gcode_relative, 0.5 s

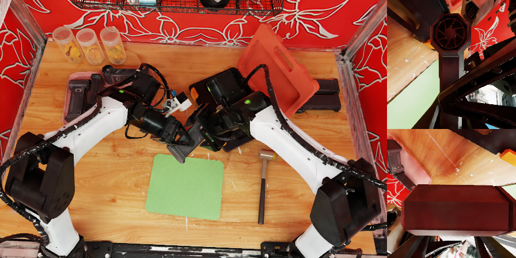R 308 -20 136, 6 56 -83, -60 -64 -48, 71. L 285 2 131, -28 -82 -50, -33 -40 85, 30. Camera -2 -4 852, 41 -1 -91, 0 -100 2

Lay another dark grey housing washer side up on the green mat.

T1 G91 G1 X-0.6 Y1.2 Z0.2 A0.1 B0.0 C0.1 S71.6
T2 G91 G1 X0.0 Y0.0 Z0.0 A0.0 B0.0 C0.0 S0.0
